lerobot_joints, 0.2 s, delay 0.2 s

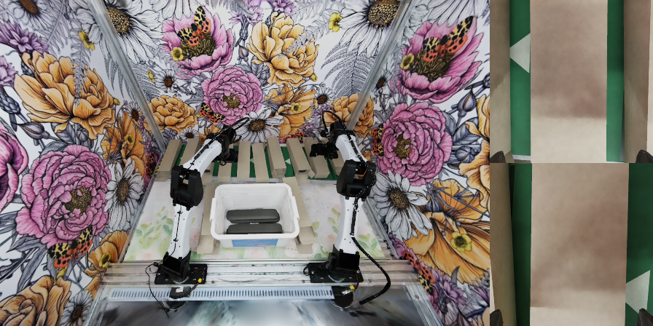R joints -10 137 128 -58 -12 -6, 553 -363 97, 41 14 -90, 0 -99 -15, 89. L joints -20 130 123 -60 -10 -16, 509 150 120, 41 4 -91, -3 -100 -6, 90. Camera -176 30 853, 67 2 -74, 0 -100 -3
{"right_j1.pos": -10.3, "right_j2.pos": 137.4, "right_j3.pos": 127.8, "right_j4.pos": -58.3, "right_j5.pos": -12.0, "right_j6.pos": -5.8, "right_grip.pos": 94, "left_j1.pos": -19.6, "left_j2.pos": 130.4, "left_j3.pos": 122.7, "left_j4.pos": -60.2, "left_j5.pos": -9.9, "left_j6.pos": -15.9, "left_grip.pos": 94}

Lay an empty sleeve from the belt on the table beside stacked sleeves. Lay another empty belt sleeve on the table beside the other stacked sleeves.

{"right_j1.pos": -9.9, "right_j2.pos": 141.1, "right_j3.pos": 127.8, "right_j4.pos": -55.4, "right_j5.pos": -11.0, "right_j6.pos": -5.2, "right_grip.pos": 95, "left_j1.pos": -18.4, "left_j2.pos": 137.4, "left_j3.pos": 121.9, "left_j4.pos": -52.9, "left_j5.pos": -10.3, "left_j6.pos": -14.8, "left_grip.pos": 95}
